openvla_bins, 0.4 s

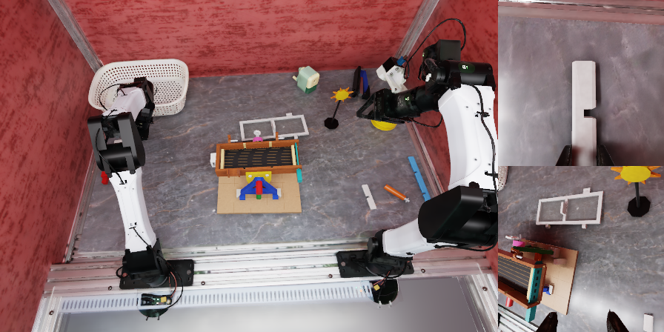R 301 -132 715, -45 7 89, 90 5 44, 35. L -407 -98 1002, -47 48 74, -10 -86 49, 18. Camera 831, -2 -49 -87

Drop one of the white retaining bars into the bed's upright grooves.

62 85 119 145 124 150 105 134 119 97 121 135 142 0
